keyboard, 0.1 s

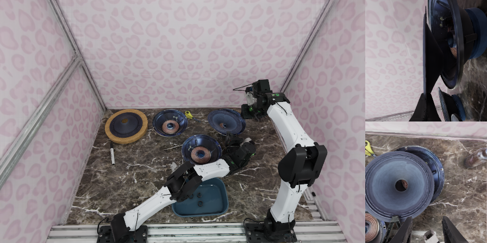R 324 674 604, -4 87 49, 100 -1 9, 37. L 247 777 561, -14 11 98, -15 98 -13, 2. Camera 906, 0 77 64, 100 0 0

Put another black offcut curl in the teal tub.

L> f2 x1
